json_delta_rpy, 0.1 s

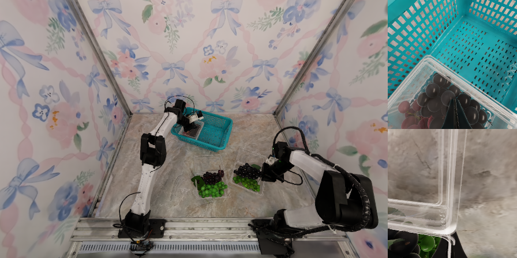R 216 -306 40, -8 20 -98, -41 -90 -15, 2. L 546 63 81, 20 -64 -74, -97 -25 -4, 0. Camera -49 74 797, 63 0 -78, 0 -100 0

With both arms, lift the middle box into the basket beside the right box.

{"right": {"position": {"x": -1.3, "y": -1.4, "z": 0.4}, "rotation": {"roll": 0.2, "pitch": 0.0, "yaw": -1.8}, "grip": 0.00}, "left": {"position": {"x": -1.2, "y": 4.0, "z": 6.6}, "rotation": {"roll": -0.2, "pitch": -0.3, "yaw": 0.2}}}
